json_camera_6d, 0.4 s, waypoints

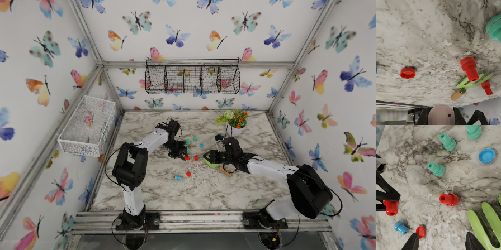R 112 172 875, -66 9 74, 75 13 65, 46. L -19 178 882, 50 64 58, 49 -76 42, 26. Camera 887, 1 -64 -77
{"right": {"position": [0.112, 0.172, 0.875], "rotation": [0.041, -0.987, 0.152, 0.746, 0.132, 0.653], "gripper": 0.046}, "left": {"position": [-0.019, 0.178, 0.882], "rotation": [-0.713, -0.073, 0.698, 0.491, -0.762, 0.422], "gripper": 0.026}}

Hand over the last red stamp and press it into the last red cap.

{"right": {"position": [0.081, 0.150, 0.857], "rotation": [0.310, -0.938, 0.154, 0.606, 0.320, 0.728], "gripper": 0.046}, "left": {"position": [-0.003, 0.156, 0.880], "rotation": [-0.689, 0.129, 0.713, 0.266, -0.870, 0.415], "gripper": 0.015}}
